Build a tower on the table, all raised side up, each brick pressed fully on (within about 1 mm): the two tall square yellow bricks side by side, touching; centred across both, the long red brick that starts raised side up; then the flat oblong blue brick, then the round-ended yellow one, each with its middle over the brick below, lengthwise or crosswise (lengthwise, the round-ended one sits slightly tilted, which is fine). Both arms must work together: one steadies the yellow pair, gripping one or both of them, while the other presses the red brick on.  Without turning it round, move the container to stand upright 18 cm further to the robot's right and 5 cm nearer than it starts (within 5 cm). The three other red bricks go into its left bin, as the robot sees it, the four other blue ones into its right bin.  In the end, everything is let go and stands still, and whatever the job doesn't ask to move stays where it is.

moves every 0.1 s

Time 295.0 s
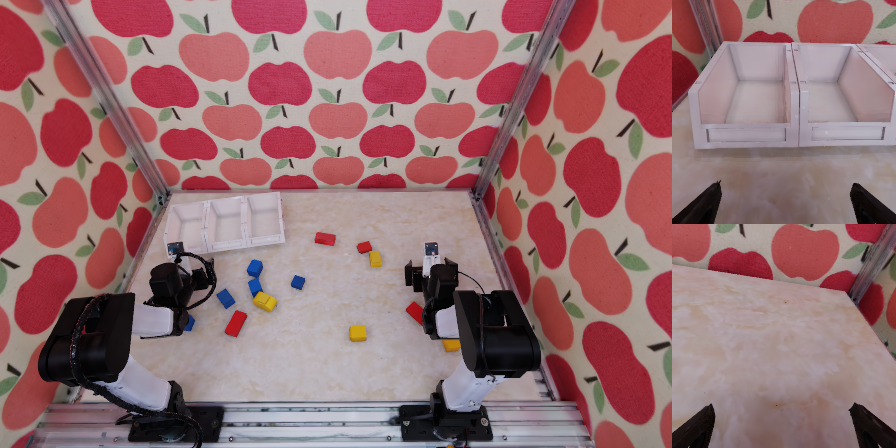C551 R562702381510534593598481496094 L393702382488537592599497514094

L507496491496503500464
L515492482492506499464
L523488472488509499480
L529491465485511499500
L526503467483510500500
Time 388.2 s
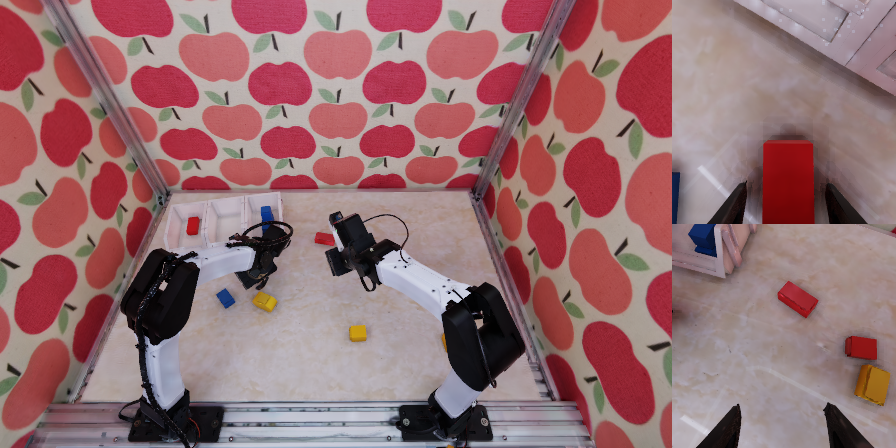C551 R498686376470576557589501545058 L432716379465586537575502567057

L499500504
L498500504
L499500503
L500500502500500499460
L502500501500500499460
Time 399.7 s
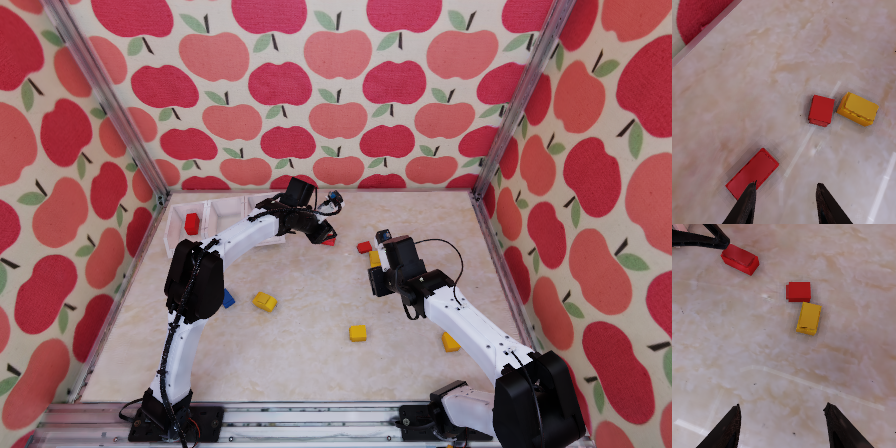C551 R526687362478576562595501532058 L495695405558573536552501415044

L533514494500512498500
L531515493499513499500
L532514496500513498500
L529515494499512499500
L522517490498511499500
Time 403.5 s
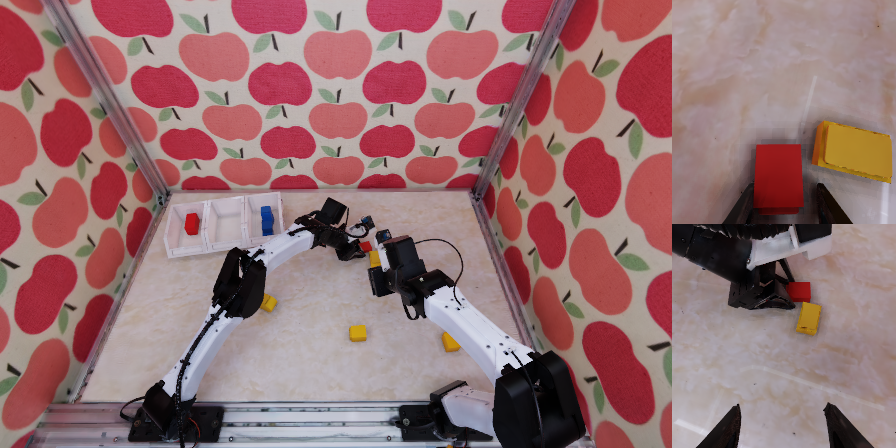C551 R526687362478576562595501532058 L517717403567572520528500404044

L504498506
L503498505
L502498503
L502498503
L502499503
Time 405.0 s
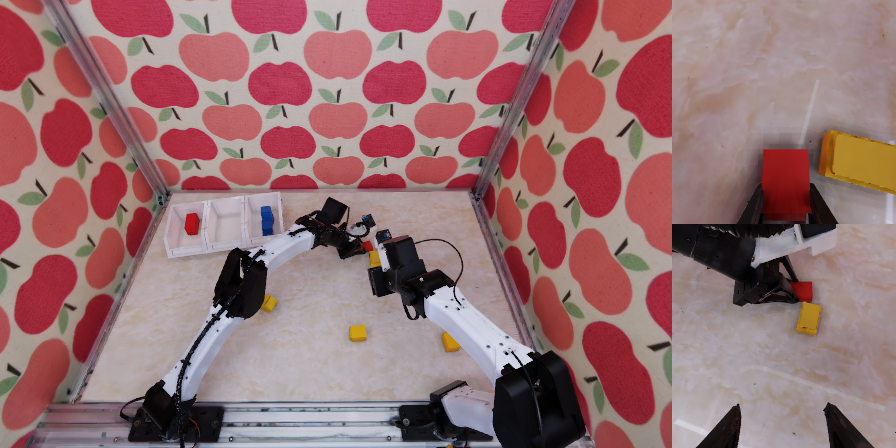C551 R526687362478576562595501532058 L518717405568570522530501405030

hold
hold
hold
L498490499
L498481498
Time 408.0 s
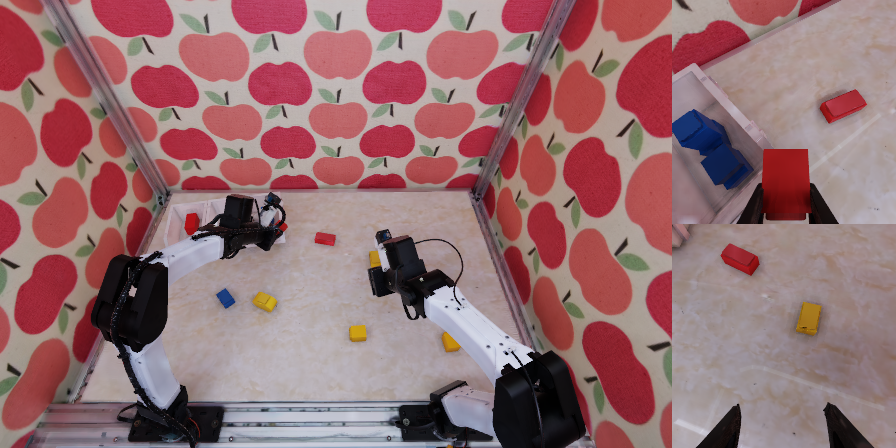C551 R526687362478576562595501532058 L451692404540566564583505444031

L454479501499487500490
L461480501499489500490
L461480501499489500490
L460481500498488500490
L453479501498486500490
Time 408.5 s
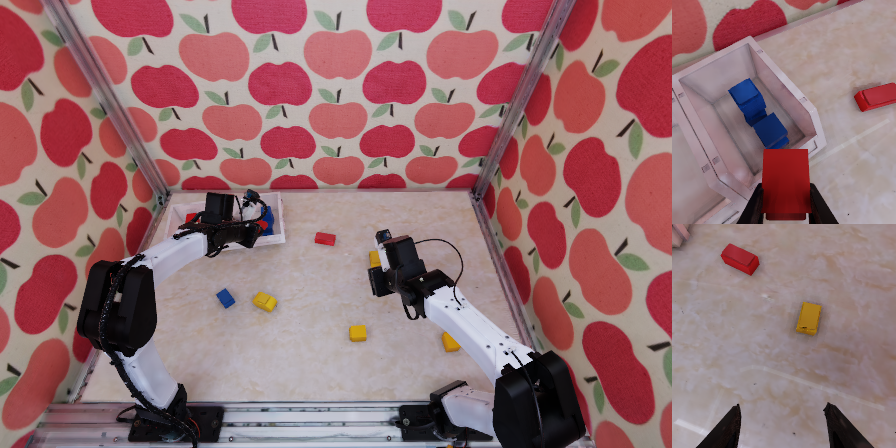C551 R526687362478576562595501532058 L436691404529570565590503456031

L461478502499489500490
L461476503499489500490
L461474504499489500490
L454473504498487501490
L462475503499489501490
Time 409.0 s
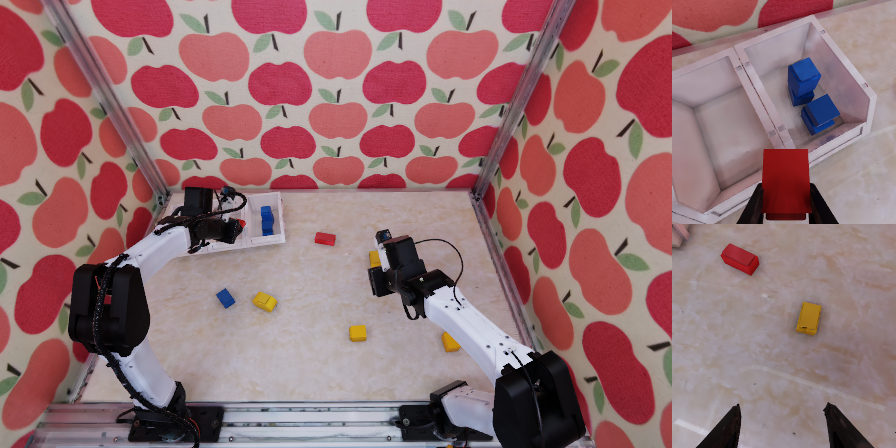C551 R526687362478576562595501532058 L420689404519575564595501470031

L461479502498489501490
L460483501496488501490
L453484502495487501490
L461486503496489501490
L461496501494489500490
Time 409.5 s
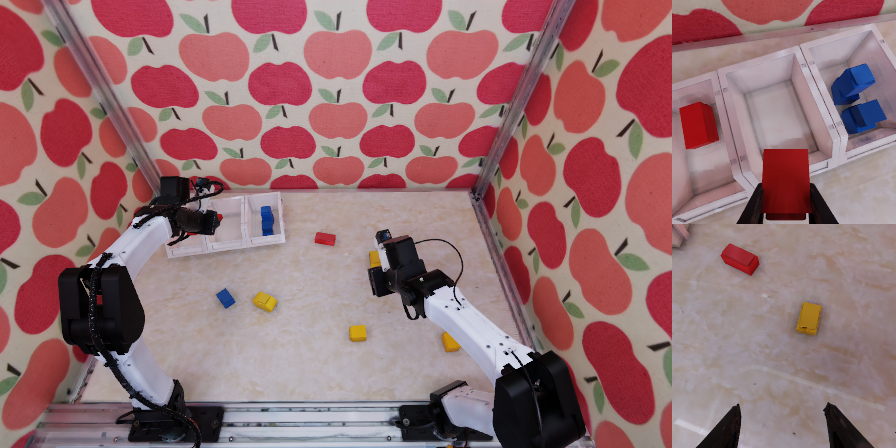C551 R526687362478576562595501532058 L405684405509578563599502484031

L461505500491488500490
L454508501489487500490
L462504501492489500490
L464508501492489500490
L465513501490488500490
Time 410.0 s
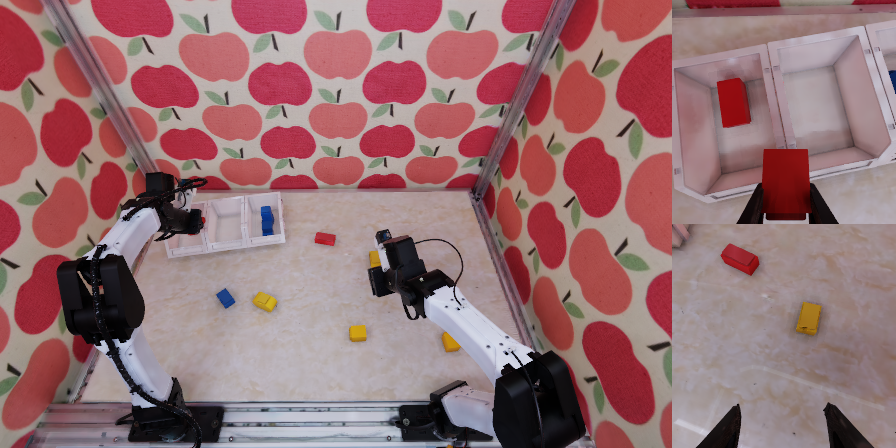C551 R526687362478576562595501532058 L392688405501584554600500498031

L460518504489487500490
L467514502492489500490
L475522500492490500490
L482526502492490500490
L485527506493490500490
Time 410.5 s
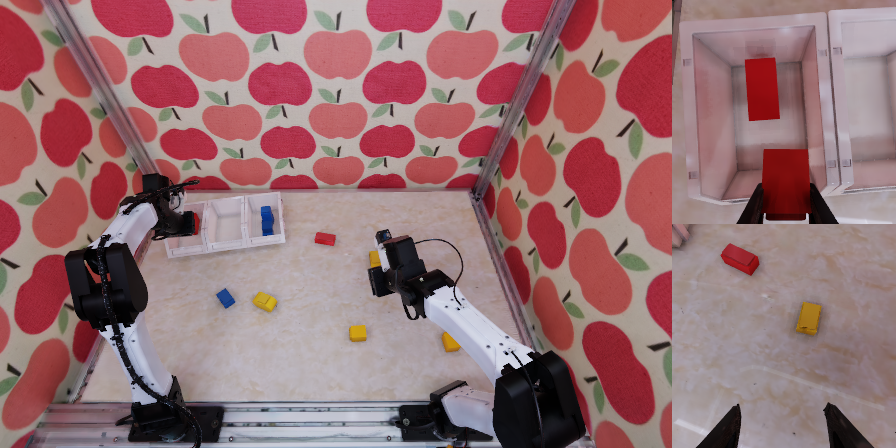C551 R526687362478576562595501532058 L382698406496590544600500510031

L487528507495492500490
L490523506498495501490
L491516508501497501490
L492514508
L493516507
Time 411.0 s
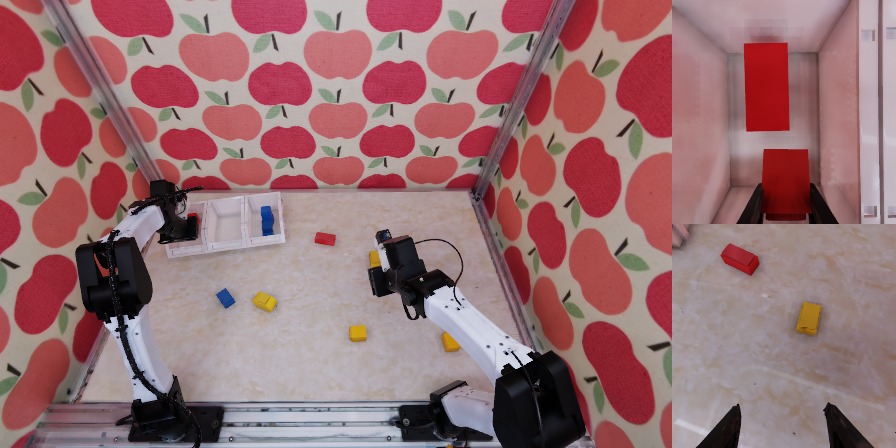C551 R526687362478576562595501532058 L381706408494591541599500514031

L493516505
L493514505
L493512504
L493512504
L494513504
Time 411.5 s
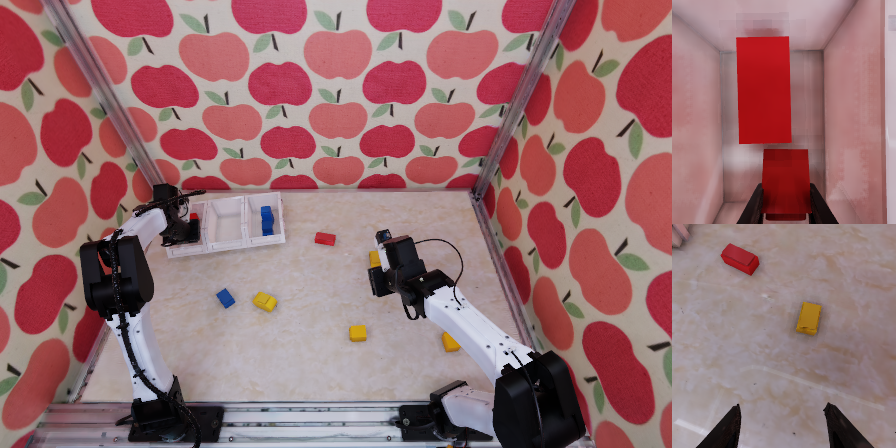C551 R526687362478576562595501532058 L381710409494591541599500514031

L494512503
L494509502
L494506501
L494504501
L494504501
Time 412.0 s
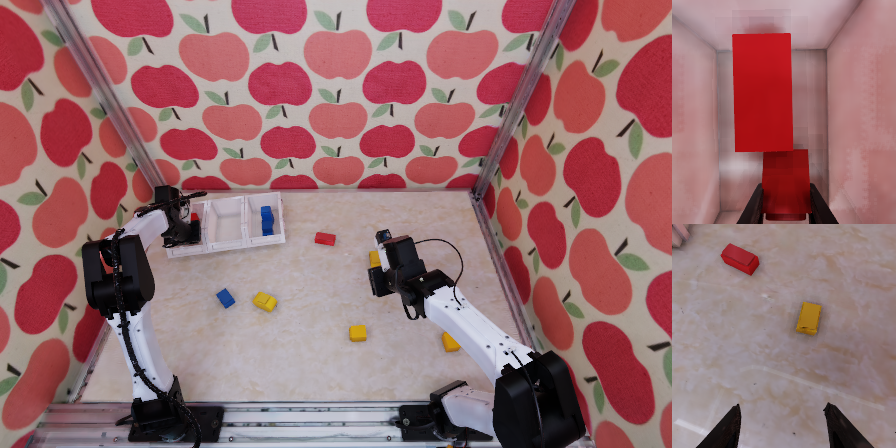C551 R526687362478576562595501532058 L381712410494591542599500514031

L495504500499498500514
L495502500499499500510
L496499501500499500508
L498497501
L500496502
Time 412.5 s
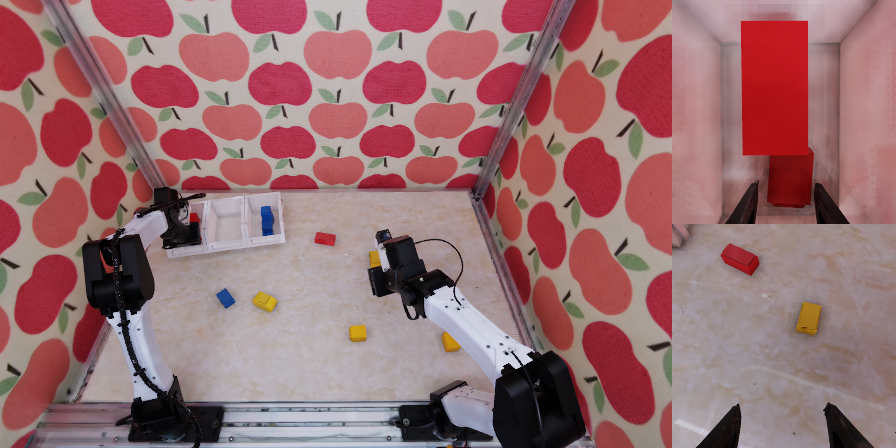C551 R526687362478576562595501532058 L379714409493591540599501516041

L501496502
L501496502
L501497501
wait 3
R509497493495502496500 L501491498
R518495486491504493500 L501482496
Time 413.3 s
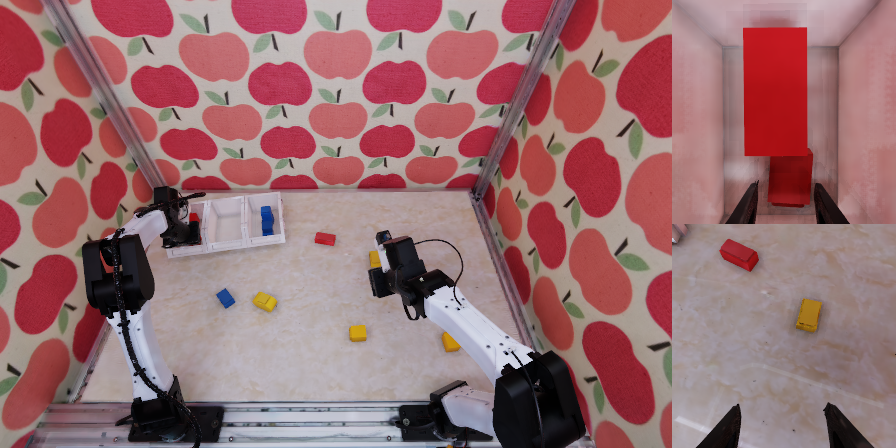C551 R526688360479578559595501532058 L379713409493591540599501516041

R528494479486505490500 L502474495
R536493476485507488500 L502468494
R531495480488506489500 L502470494
R533500475485505489500 L502462491
R535501472483505489500 L503456489
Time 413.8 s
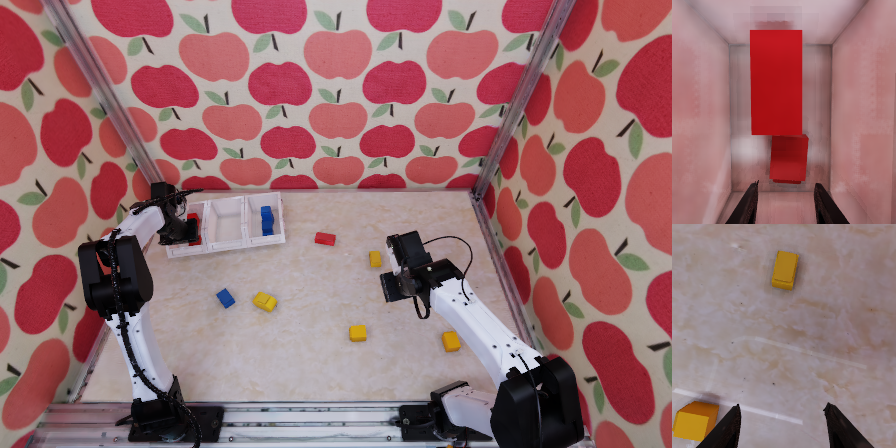C551 R536687353492589545597496526058 L380708407494592538599500516041

R531499478486504491500 L502460491
R528501478486503492500 L504458483503500501500
R527504478485503492500 L506459474
R529505477484503492500 L508458466
R533506474481503493500 L509465458500499501500
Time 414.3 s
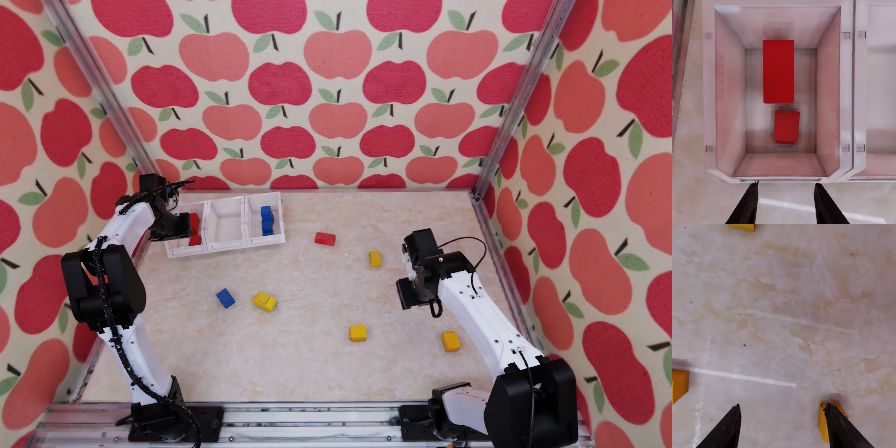C551 R547690346502596528598492520058 L381694401493591541599501516041

R536508471479503494500 L510474456
R528506476482502495500 L508487463
R526507474481501497500 L506494477
R527508472480501498500 L503497489
R524506477483501499500 L503499493
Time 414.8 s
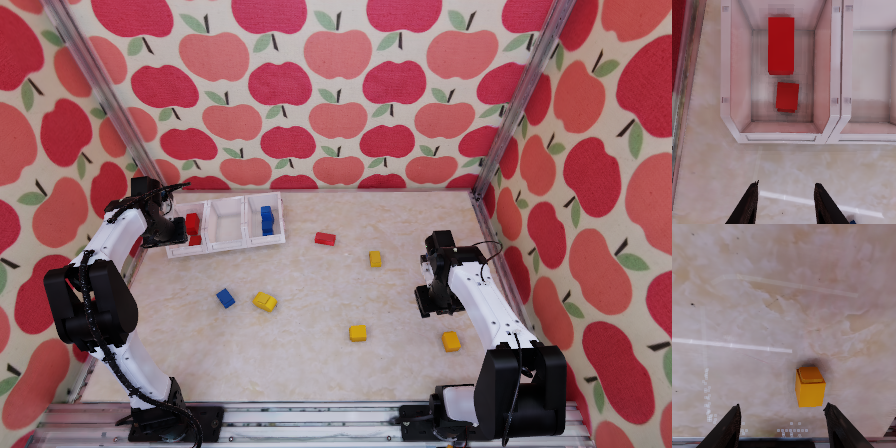C551 R559694338508600505599492515058 L382689392492591540599501517041

R521508477483500500500 L503499493
R517509479484499501500 L503499494
R517510479484499502500 L503498494
R515508481485500502500 L502496496
R511508482487499502500 L501495497
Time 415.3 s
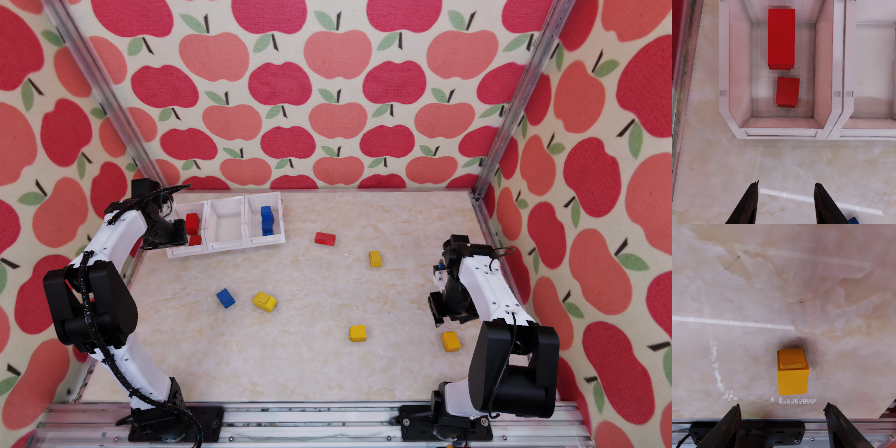C551 R567699334507599489599495513058 L382689390492592539599502517041

R507507484488499502500 L501496499
R506506485490499502500
R505506485490499502500
R505506485490499502500
R504507484490499502500
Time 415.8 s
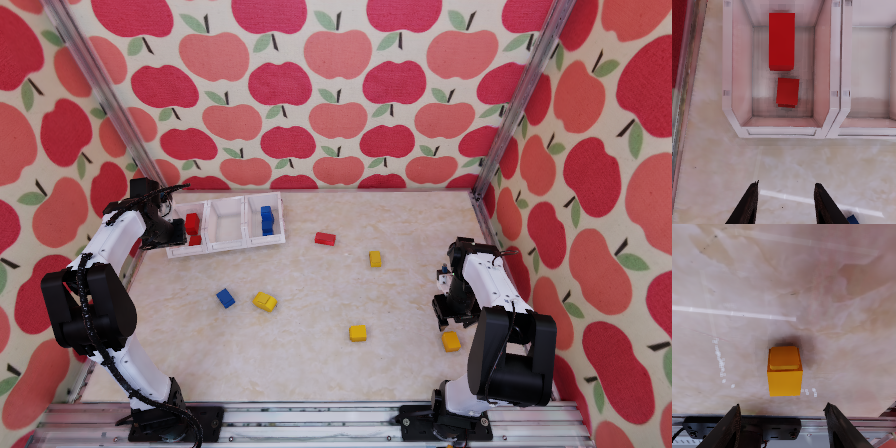C551 R569701332505598483599497513058 L383688390491591540599502517041

R504507484489500502500
R502505485491500502500
R501503487492499501500
R500500488494499501500
R500500488494499501500
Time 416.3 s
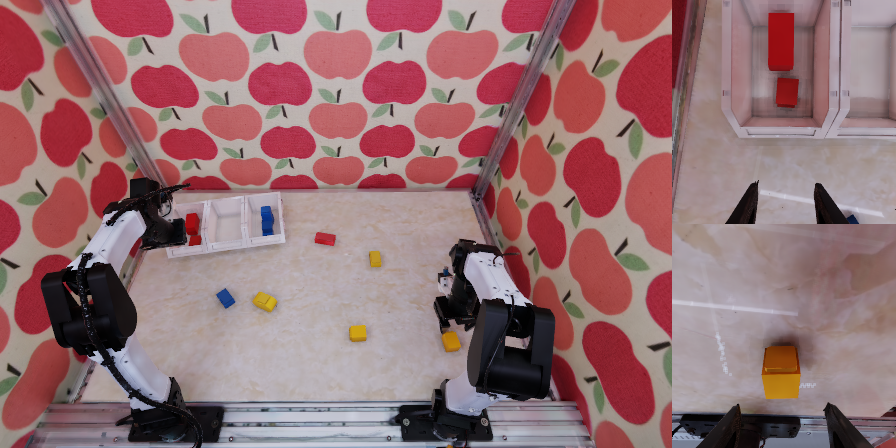C551 R570703332504598479599499513058 L383688390492591540599502517041

R500500488494499501500
R500500488494499501500
R499500489494499501500
R499500491496500501500
R500500494
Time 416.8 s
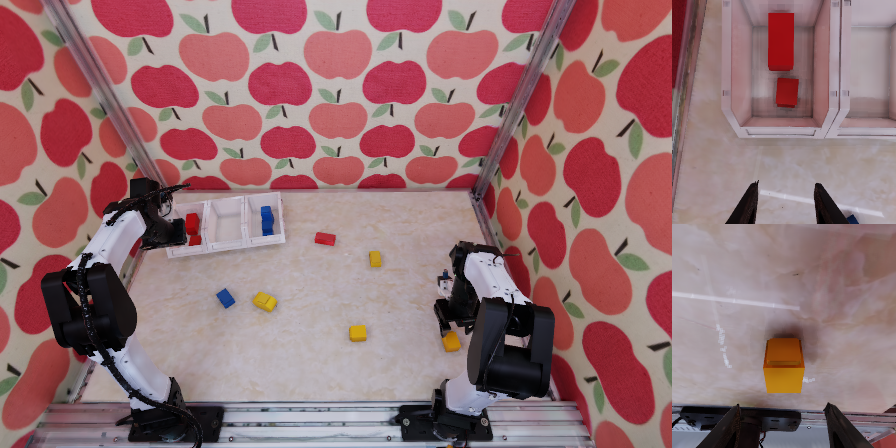C551 R570703329503597475599501514058 L383688390492591540599502517041

R500499497
hold
hold
hold
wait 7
R500508501
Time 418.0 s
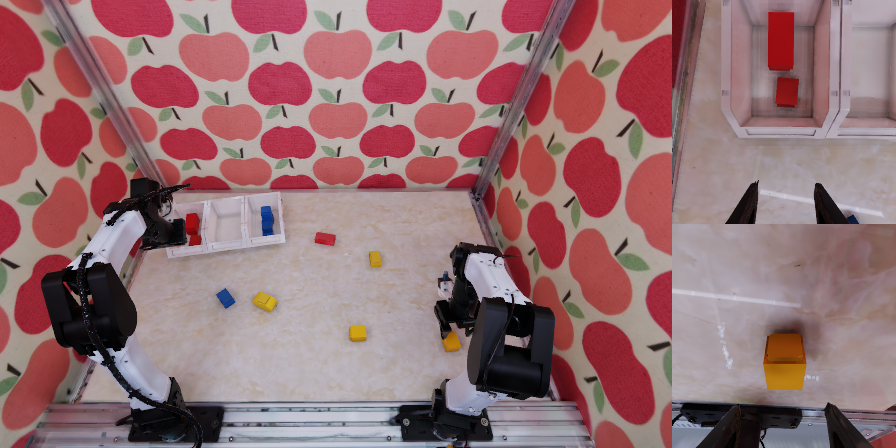C551 R570703328503596474599501513058 L383689390492591540599502517041

R500515501
R500520501
R500518503
R501517505
R501517506
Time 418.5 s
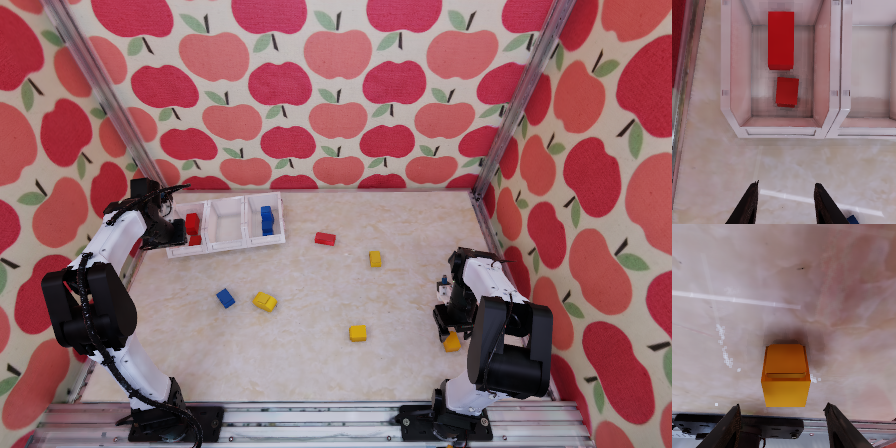C551 R570708328503597474599501513058 L383689390492591540599502517041

R501517504
R501516504
R501515504
R500516504
R500513503
